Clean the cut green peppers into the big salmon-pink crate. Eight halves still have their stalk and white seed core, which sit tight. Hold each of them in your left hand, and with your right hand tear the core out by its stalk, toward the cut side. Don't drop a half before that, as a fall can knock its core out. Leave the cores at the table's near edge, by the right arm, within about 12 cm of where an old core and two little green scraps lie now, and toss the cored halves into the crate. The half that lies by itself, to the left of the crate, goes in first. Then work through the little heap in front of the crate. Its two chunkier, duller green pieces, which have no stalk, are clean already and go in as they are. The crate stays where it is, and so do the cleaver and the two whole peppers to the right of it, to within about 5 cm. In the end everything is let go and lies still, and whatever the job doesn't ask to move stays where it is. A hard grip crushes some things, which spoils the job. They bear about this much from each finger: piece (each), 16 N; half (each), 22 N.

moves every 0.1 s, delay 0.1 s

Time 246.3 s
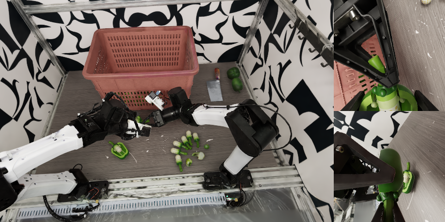C555 R472669351407530481514580558011 L467669355540572556478567429066

R502482484472481514490 L503496502
R502483485481484511490 L503496502
R503484487489488508490 L503496501
R504485487495490506490 L503497501
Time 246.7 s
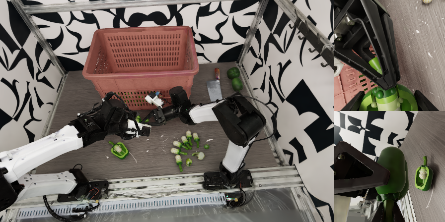C555 R471667350407516467503593536011 L467669355540572557479567429066

R504487487498491505490 L502498500
R504492489499493504490
R504494490499494503490 L498501499
R504495491499495503490 L497501500
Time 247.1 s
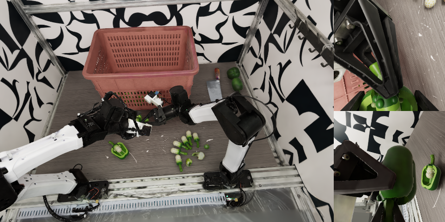C555 R471664349408511462498594534011 L468668356543570557479569431066

R503498493499496501490 L497502500
R502500496 L496502499
R502502499 L497502499
R501503500 L497502499
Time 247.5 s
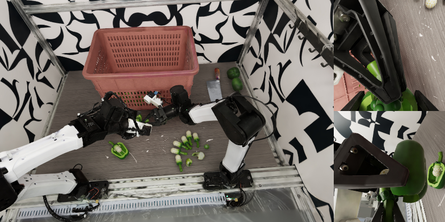C555 R472663347410509458494594533011 L468668356543570557479569431066

R501503501 L497502499
R500503501 L498502499
R500502501 L498502499
L499501499
